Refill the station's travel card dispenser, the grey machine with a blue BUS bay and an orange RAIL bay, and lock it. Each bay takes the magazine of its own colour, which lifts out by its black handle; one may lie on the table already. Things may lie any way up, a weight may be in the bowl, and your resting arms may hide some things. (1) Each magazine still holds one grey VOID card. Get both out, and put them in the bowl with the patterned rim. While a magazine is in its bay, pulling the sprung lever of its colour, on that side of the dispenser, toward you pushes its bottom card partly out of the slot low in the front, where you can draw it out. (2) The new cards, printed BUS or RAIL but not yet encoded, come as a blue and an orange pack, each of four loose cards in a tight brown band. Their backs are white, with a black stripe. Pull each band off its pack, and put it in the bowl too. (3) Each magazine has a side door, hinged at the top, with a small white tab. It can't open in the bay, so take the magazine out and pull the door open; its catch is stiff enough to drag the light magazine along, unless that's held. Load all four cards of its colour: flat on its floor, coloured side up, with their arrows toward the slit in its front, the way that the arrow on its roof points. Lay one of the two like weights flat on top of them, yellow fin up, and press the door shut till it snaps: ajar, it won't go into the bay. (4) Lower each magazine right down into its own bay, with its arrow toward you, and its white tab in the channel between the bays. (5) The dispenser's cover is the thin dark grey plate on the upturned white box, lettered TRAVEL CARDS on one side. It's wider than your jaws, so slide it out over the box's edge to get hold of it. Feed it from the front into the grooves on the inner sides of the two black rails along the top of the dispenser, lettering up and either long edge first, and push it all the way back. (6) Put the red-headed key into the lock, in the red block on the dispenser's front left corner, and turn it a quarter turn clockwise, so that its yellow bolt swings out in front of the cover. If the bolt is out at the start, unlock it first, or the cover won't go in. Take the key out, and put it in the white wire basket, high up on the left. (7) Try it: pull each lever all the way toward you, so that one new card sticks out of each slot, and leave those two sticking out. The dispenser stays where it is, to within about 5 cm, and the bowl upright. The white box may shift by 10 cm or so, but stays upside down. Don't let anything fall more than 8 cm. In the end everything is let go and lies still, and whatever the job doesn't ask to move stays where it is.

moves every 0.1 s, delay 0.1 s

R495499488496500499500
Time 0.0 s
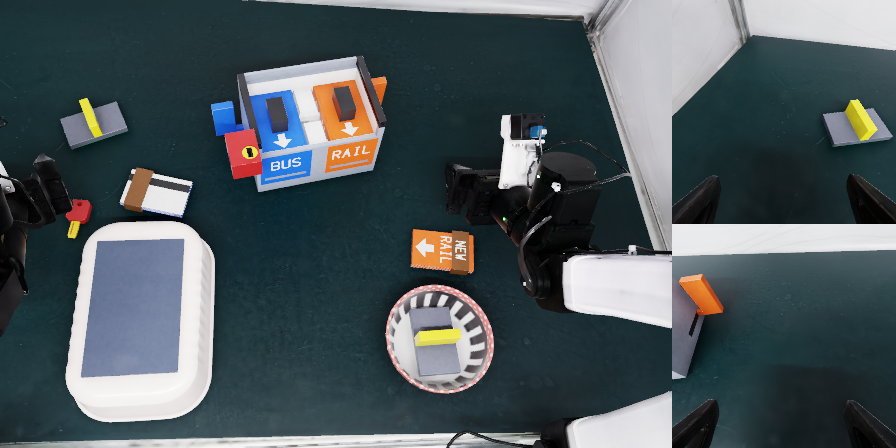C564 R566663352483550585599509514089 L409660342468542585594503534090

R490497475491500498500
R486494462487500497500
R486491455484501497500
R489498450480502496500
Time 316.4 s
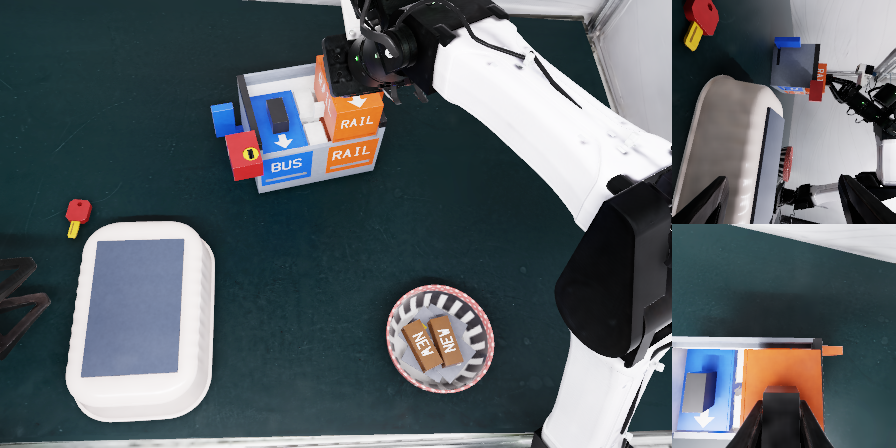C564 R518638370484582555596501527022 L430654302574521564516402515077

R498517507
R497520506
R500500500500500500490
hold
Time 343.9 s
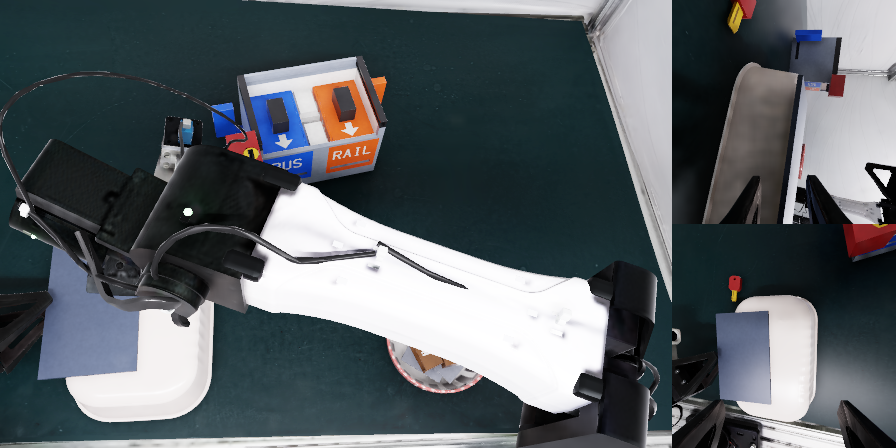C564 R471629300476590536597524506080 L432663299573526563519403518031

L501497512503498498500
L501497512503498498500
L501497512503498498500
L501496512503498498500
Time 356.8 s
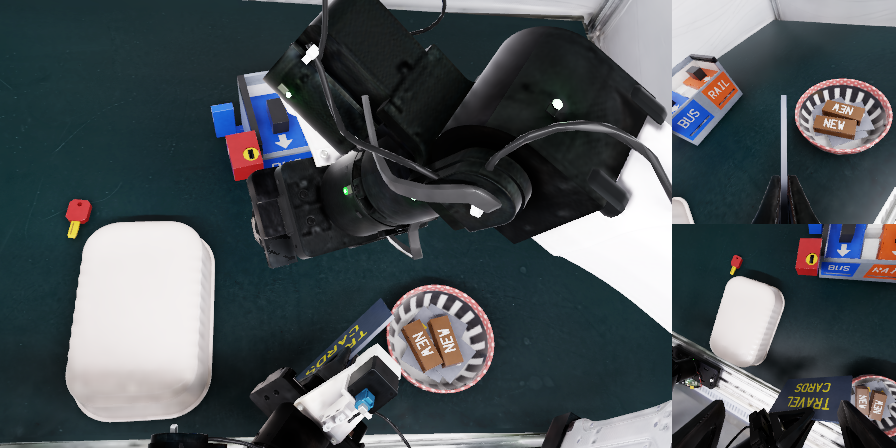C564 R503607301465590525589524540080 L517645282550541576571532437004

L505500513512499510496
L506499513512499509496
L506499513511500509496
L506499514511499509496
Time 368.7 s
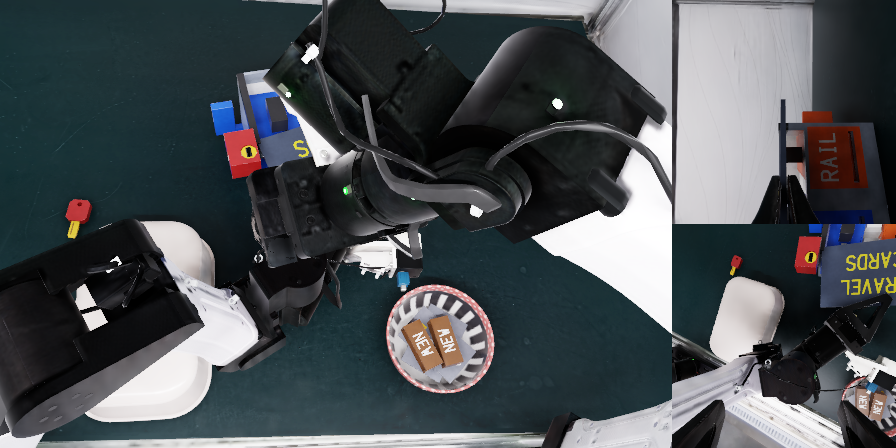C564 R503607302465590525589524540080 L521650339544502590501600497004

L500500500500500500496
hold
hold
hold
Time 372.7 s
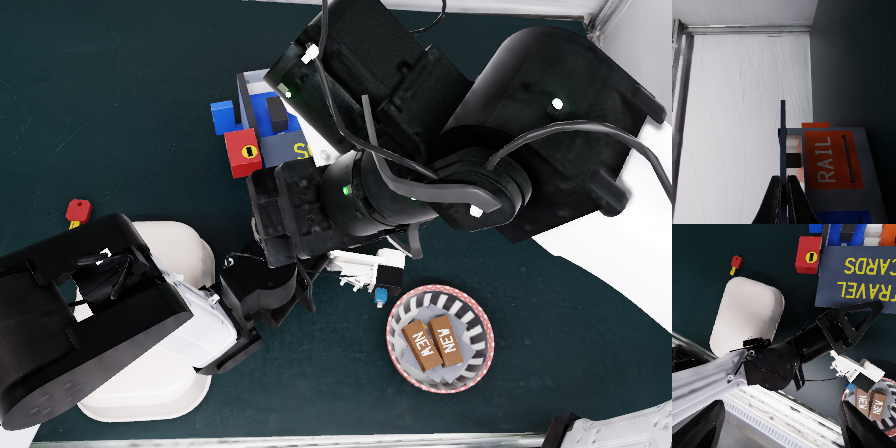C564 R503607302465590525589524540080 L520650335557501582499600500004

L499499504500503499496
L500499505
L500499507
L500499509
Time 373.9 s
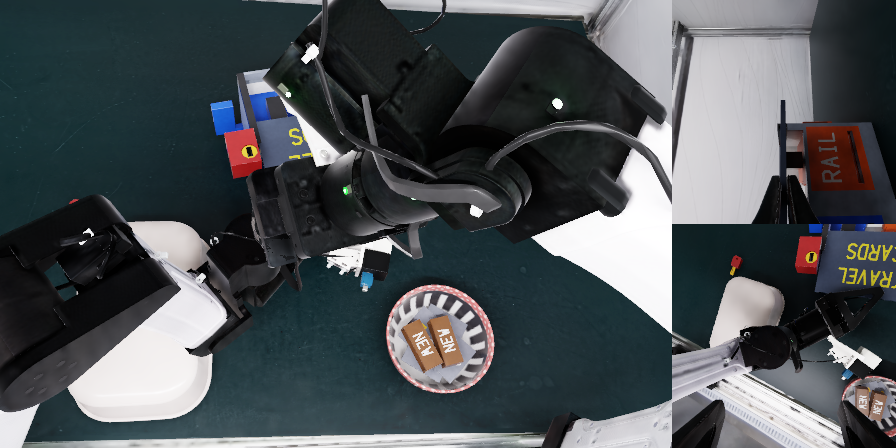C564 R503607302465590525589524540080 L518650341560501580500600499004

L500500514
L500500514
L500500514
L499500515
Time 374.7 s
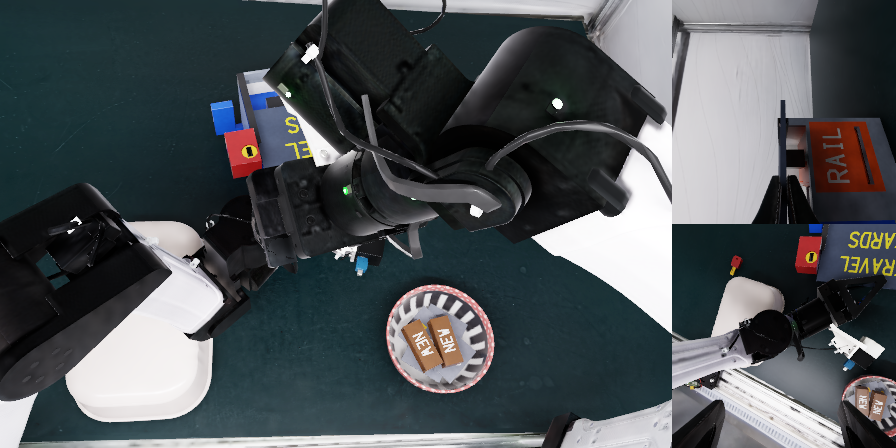C564 R503607302465590525589524540080 L516650345560502580500600497004

L500501515502498500496
L499501515502498500496
L499501517502498500496
L499501517502498500496
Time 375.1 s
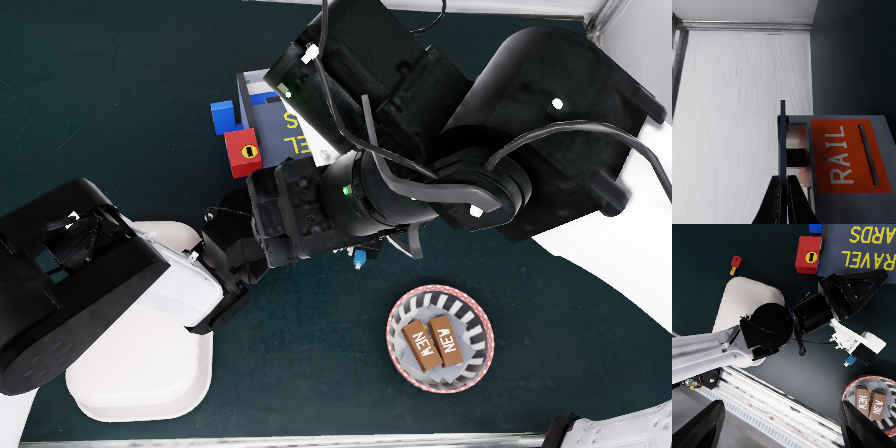C564 R503607302465590525589524540080 L516650347560502580500600497004

L499501517502498500497
L500500500500500500497
L500500500
hold
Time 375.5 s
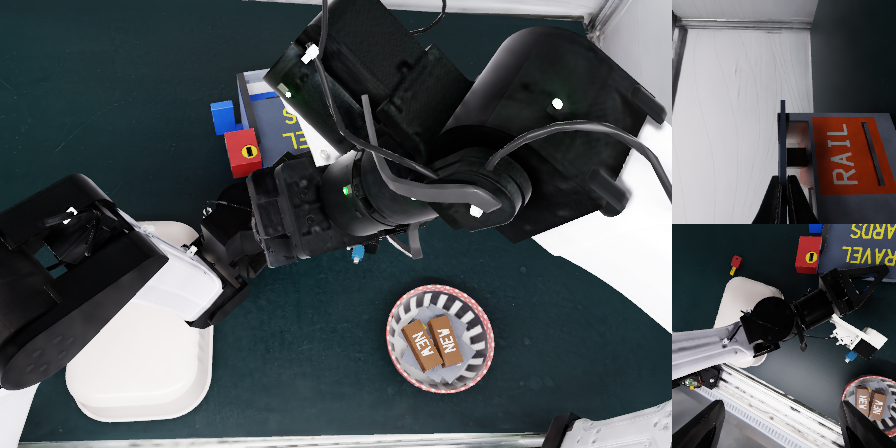C564 R503607302465590525589524540080 L516650348560502580500600497004

hold
L500500500500500500514
L500500501500500500508
L499501501500500500506
L498501502
L498500502
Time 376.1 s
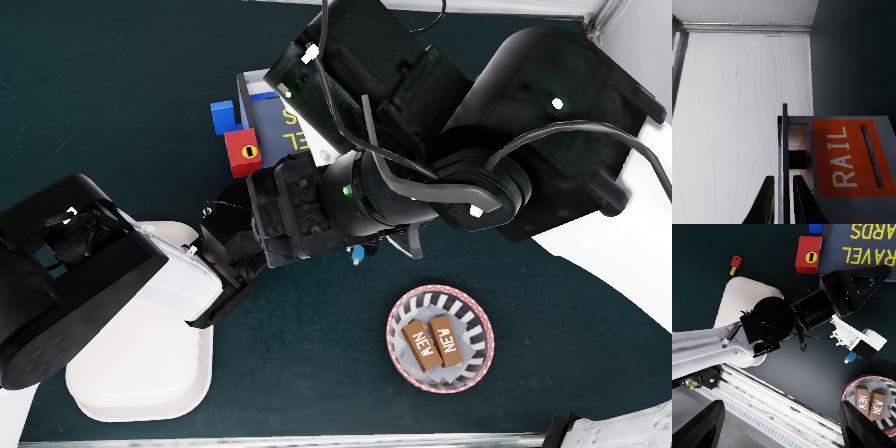C564 R503607302465590525589524540080 L516650348562502579500600497012

L498500502
L498501502
L498501502500493500500
L499501501500489500500
L500501501501483500500
L501501500501480500500
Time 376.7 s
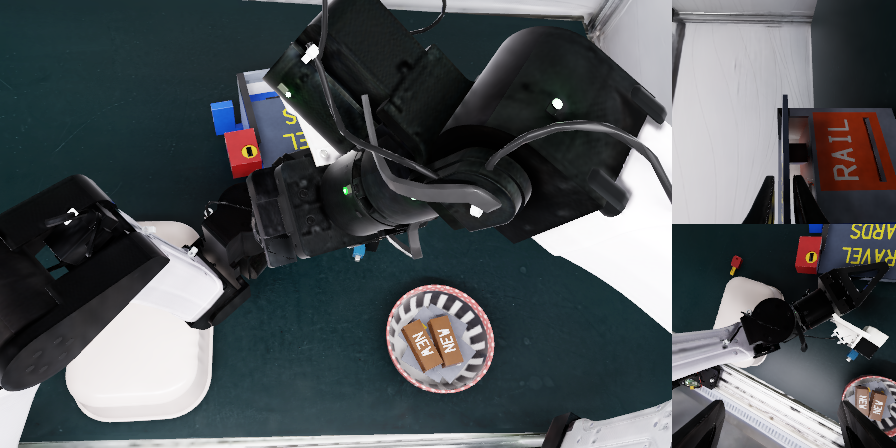C564 R503607302465590525589524540080 L515650348555502584500600497012

L501502502501479500500
L497506504500478501500
L497506505501484500500
L497506505501489500500
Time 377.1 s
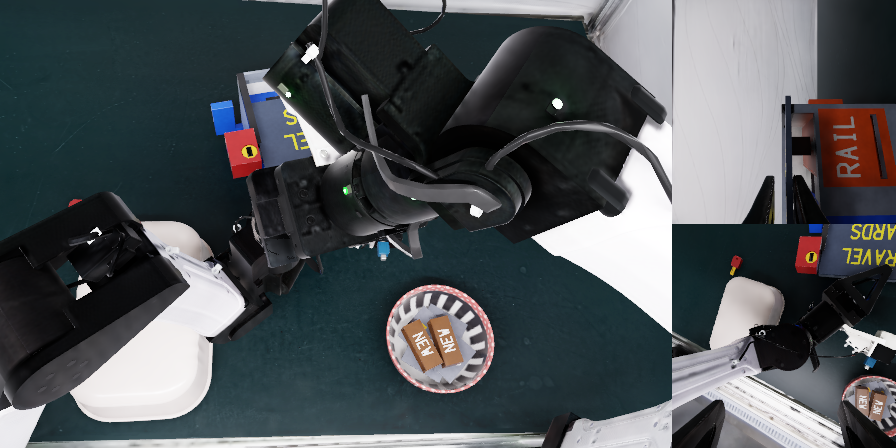C564 R503607302465590525589524540080 L516649348540501592500600499012

L497506504500493500488
L498506504500495500488
L499501504501496499500
L499501504501496499500
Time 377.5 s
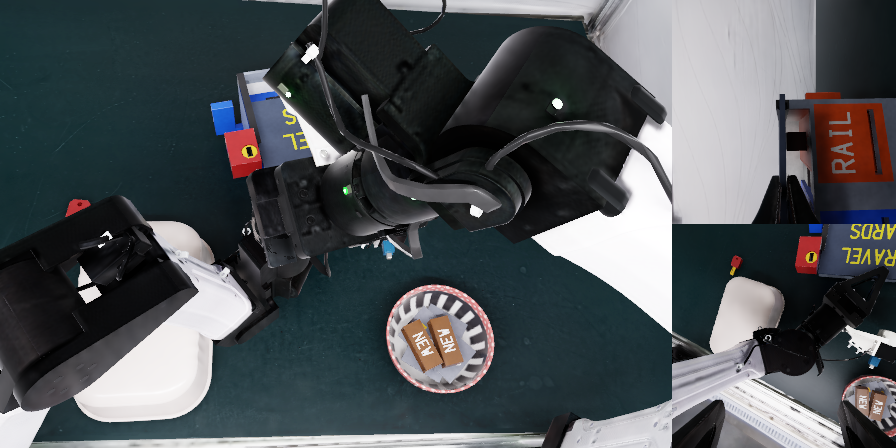C564 R503607302465590525589524540080 L515650348537502593499600498004

L499501503501497499500
L499501502
hold
hold
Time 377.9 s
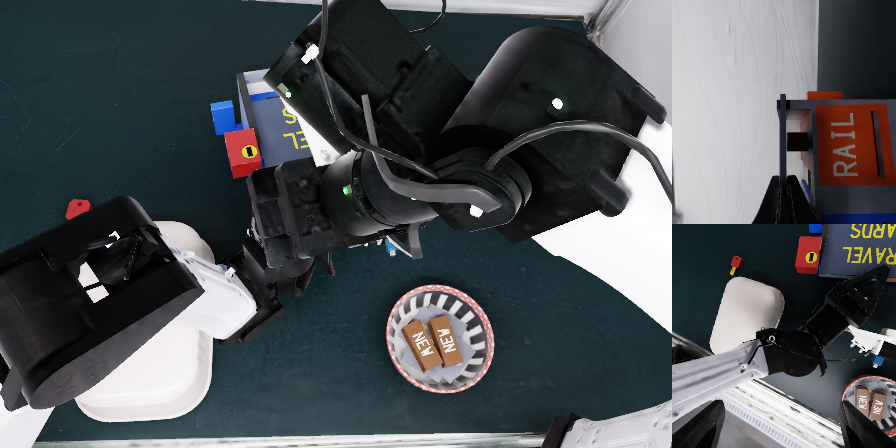C564 R503607302465590525589524540080 L516650349535501594500600499004

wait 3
L498501503
L497501506500501500497
L497501506
L498501508
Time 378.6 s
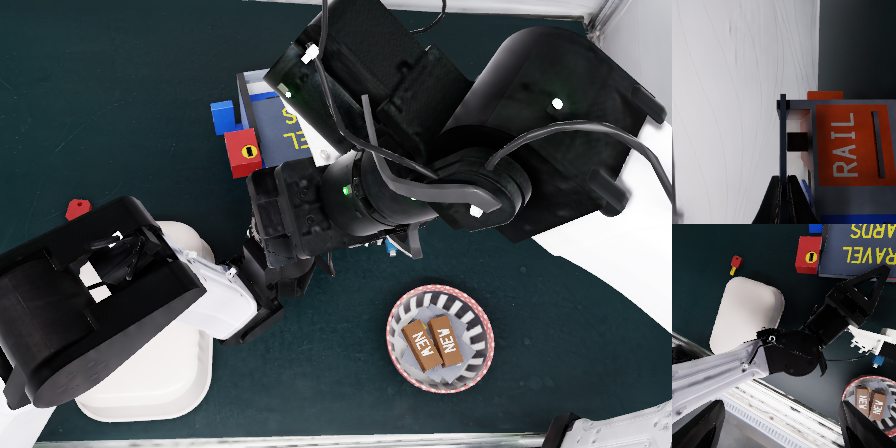C564 R503607302465590525589524540080 L516650349535500594500600500004

L497501511
L497501511
L497501511
L497501512
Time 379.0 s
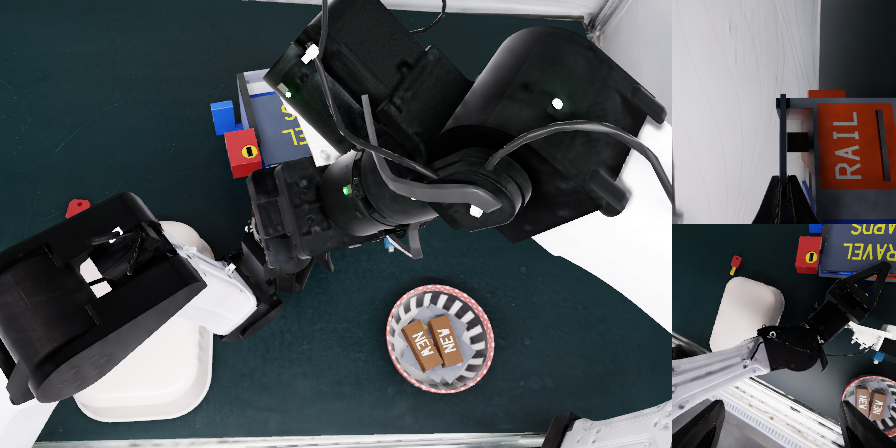C564 R503607302465590525589524540080 L515650350535500594500600500004

L497500511
L497500512
L497500513
L497500512
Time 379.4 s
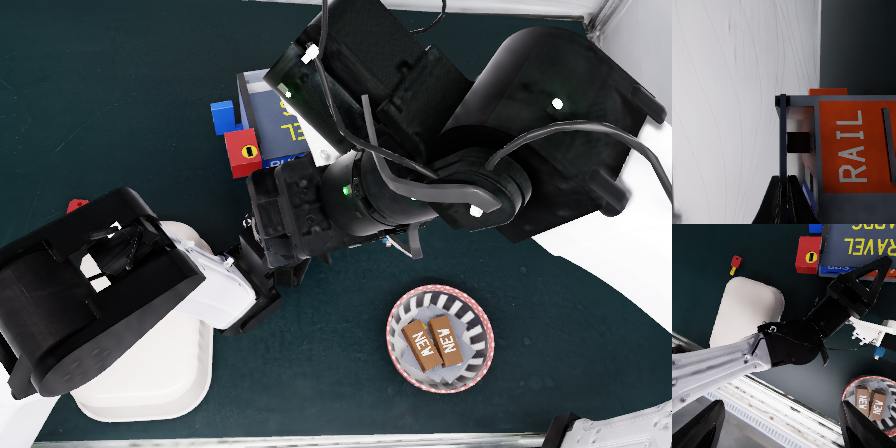C564 R503607302465590525589524540080 L515650352535500594500600500004

L497500513
L497500513
L497500512
L497500513
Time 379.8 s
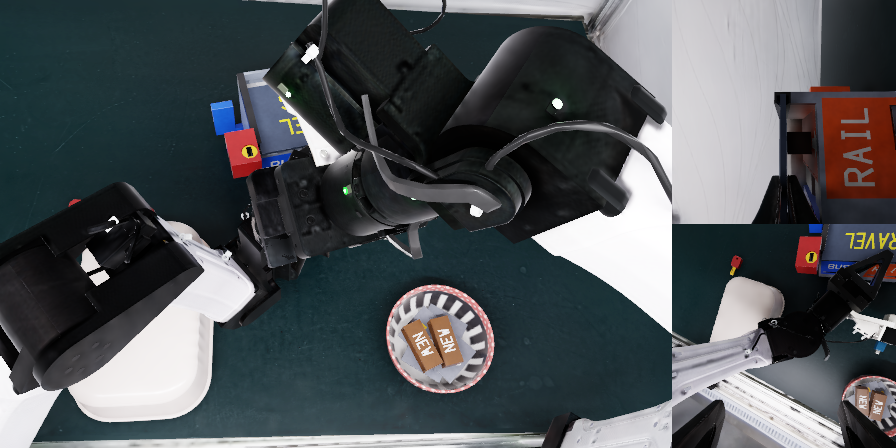C564 R503607302465590525589524540080 L514650355535500594500600500004

L497500514
L497500513
L497500513
L496500514
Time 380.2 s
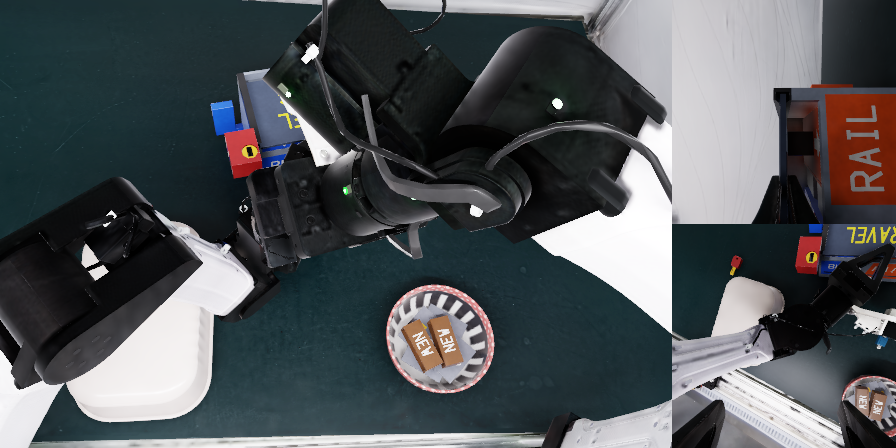C564 R503607302465590525589524540080 L513650357535500594500600500004

L497500513
L497500510
L498500508
L498500507
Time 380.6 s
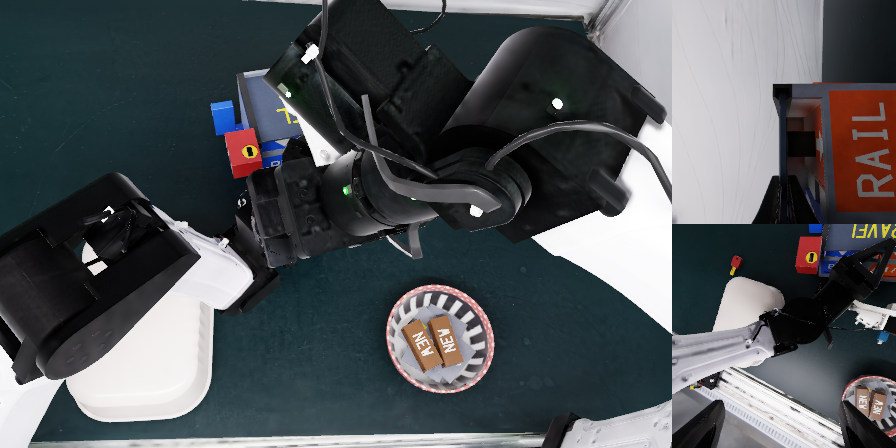C564 R503607302465590525589524540080 L513650358535500594500600500007

L498500507
L498500507
L500500500500500500496
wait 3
L500500500500500500524
L500500500500500500524
L501501500500501500519
L503504498
L505506497498503502500
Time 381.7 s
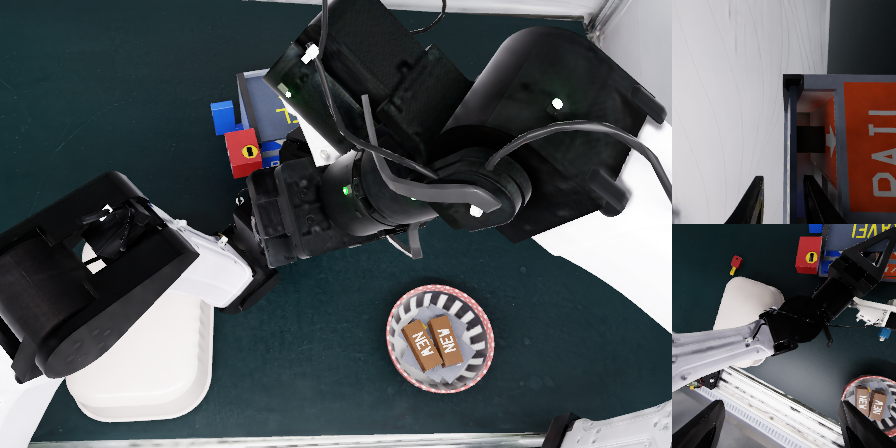C564 R503607302465590525589524540080 L512649359533498594502600502028

L504506497498502502500
R503504511502498500500 L508506485498503502500
R506507522504496501500 L512506473498503502500
R509512533506494501500 L507506462497502501518
R509513536508491502500 L504501454497501499518
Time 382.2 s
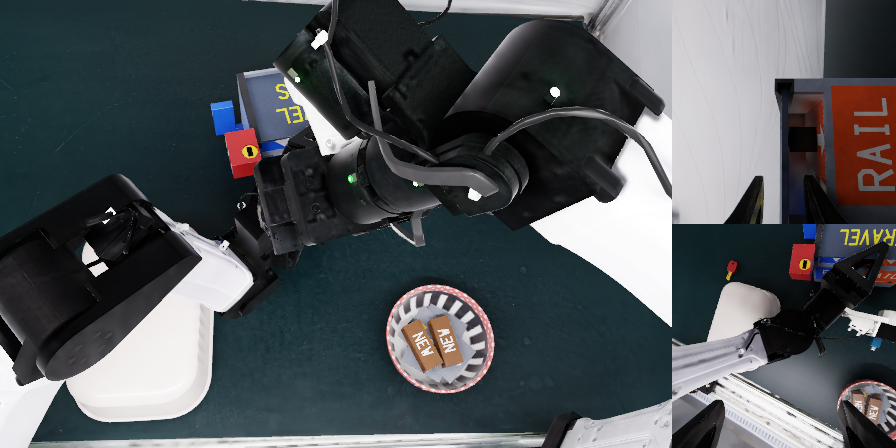C564 R506609308466590527589522539080 L514651354535499594500600501035

R507510537510488504500 L487495450495499495511
R505507537511486506500 L472491449493497491500
R505504539513485506460 L465481455493495486500
R504502540514485507460 L467474461494494483500
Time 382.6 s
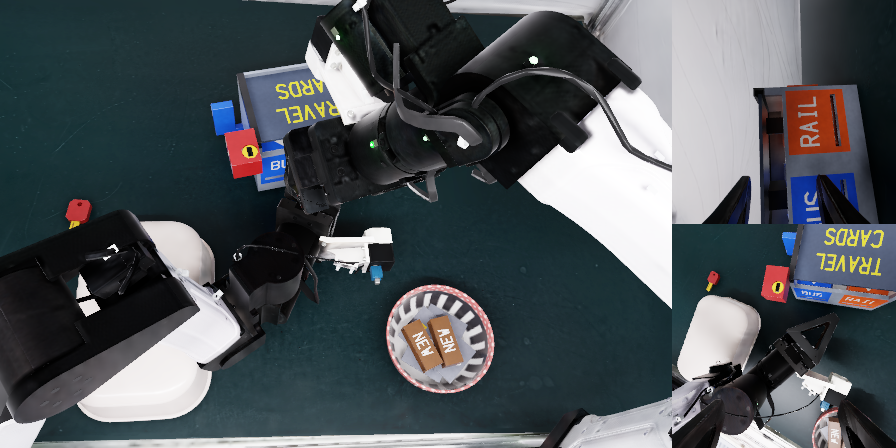C564 R510616321464588531587520546062 L509654337536508593499600492046

R503502540514485507460 L465475464491494480500
R503504539513485506460 L459482462487494479500
R503507542513484506468 L454487469483493478500
R502512547513483505492 L453492477479492478500
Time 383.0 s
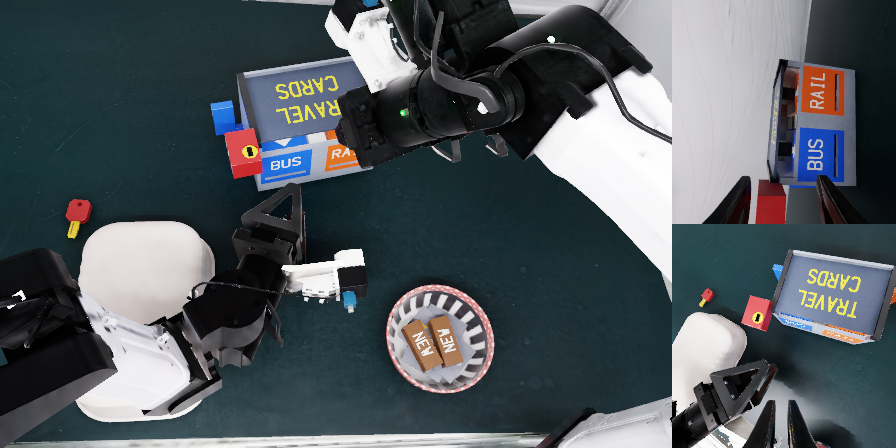C564 R515617335456582537581518555000 L498647325533510594517597484046

R502516546512484504500 L453499491475492478500
R501516543512484504500 L452507500470492479500
R501514542513483505500 L453516511467492482500
R502512545513483506500 L459524515465495484500
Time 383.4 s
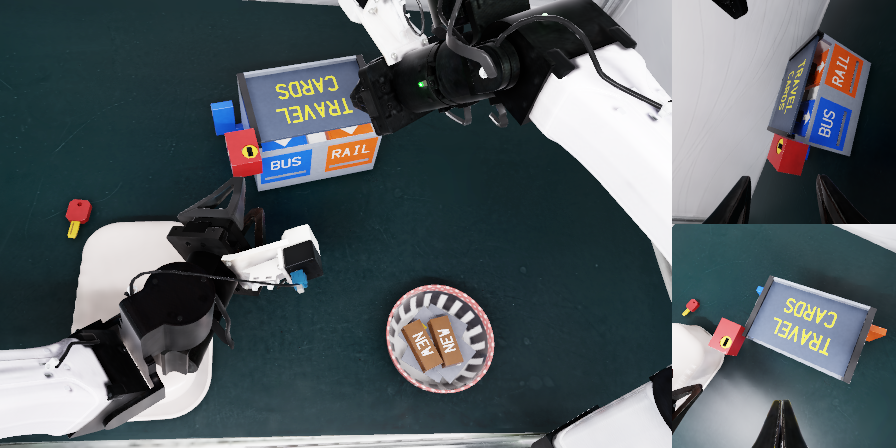C564 R518623350451577540575515565000 L483640326527520594544585470046

R503513545513484505500 L467528520463496486500
R501511543513484505500 L472525524462496486500
R499503542514484506500 L475522526461495485500
R499497543515485507500 L476522525461495485500
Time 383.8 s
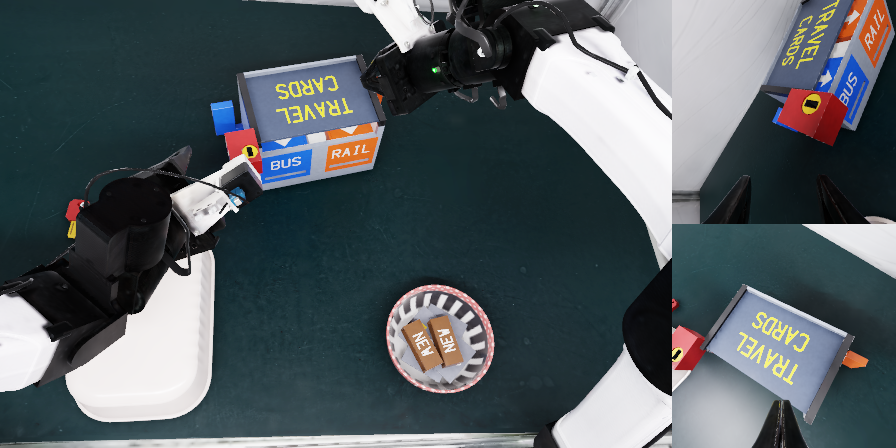C564 R522632364445573540568512573000 L470642338523543587560564452046

R501498544515485507500 L476528523459494488500
R503502544515485506500 L476534519457493490500
R502504542514485505500 L476534513457490491500
R502504539513486505500 L475532509457488492500
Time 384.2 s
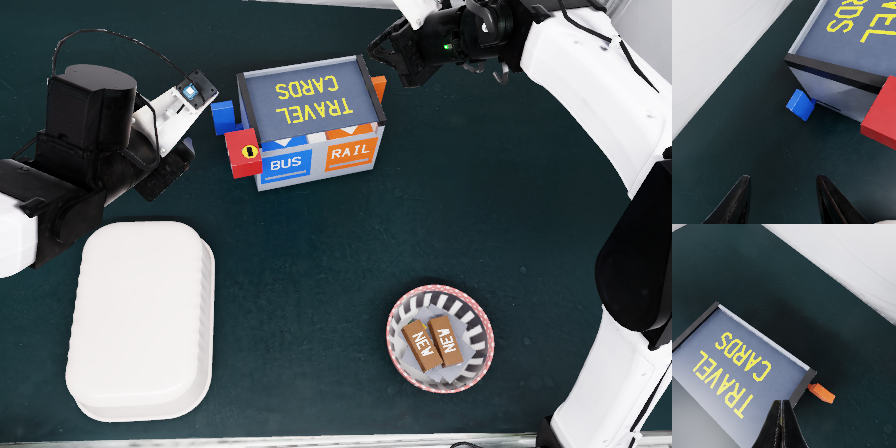C564 R525635379438566542560506579000 L461646353521567571573538443046

R500502531511487505500 L473532501458486494500
R499500525510488505500 L471531495458484496500
R496497514507490504500 L471530486460483498500
R494495506505492504500 L472529480461482499500
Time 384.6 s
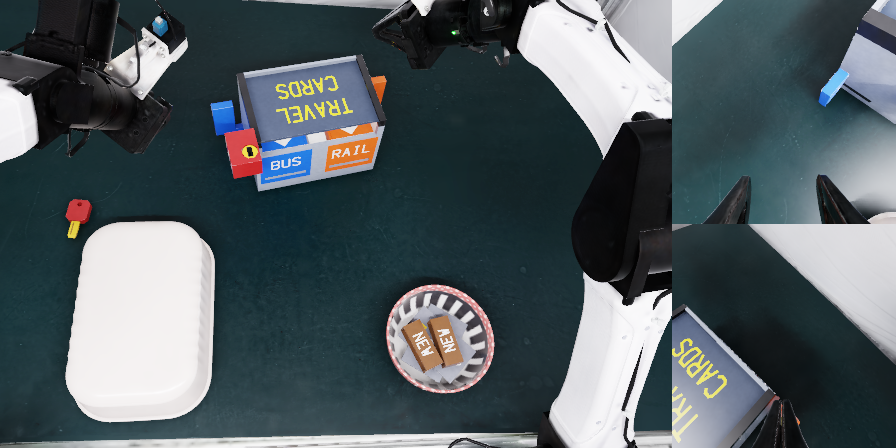C564 R527637388434561543554500584000 L451651361515586549584515447046

R493495501503494503500 L470528471462481500500
R493495499502495503500 L467527467462479501500
R494496500502496503500 L465527459463477503500
R494497499502496503500 L464525454464477504500
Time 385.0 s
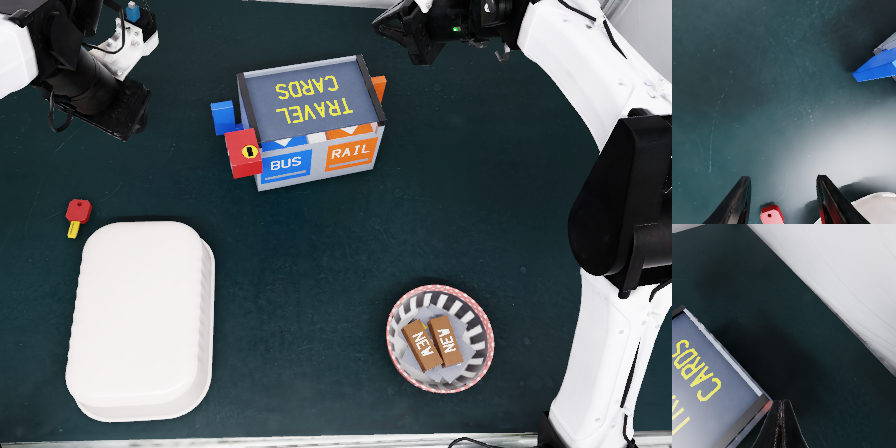C564 R526636388432560542552499586000 L441659359508597521594500465046

R495498500501497502500 L463524445465476506500
R497500500 L462522441466475507500
L466518444471478507500
L473514450475482507500
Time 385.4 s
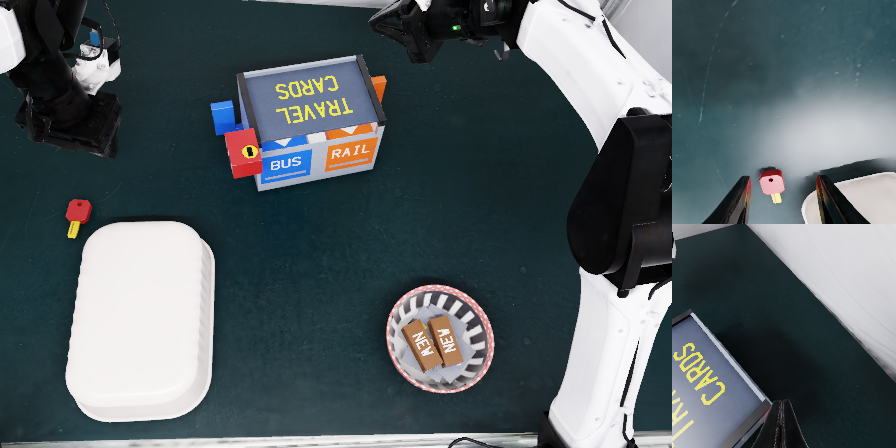C564 R525636388430558541550499587000 L432665349504600500599496485046

L483508461482489505500
L491506467485494504500
L496506472488496502500
L497504476489497502500
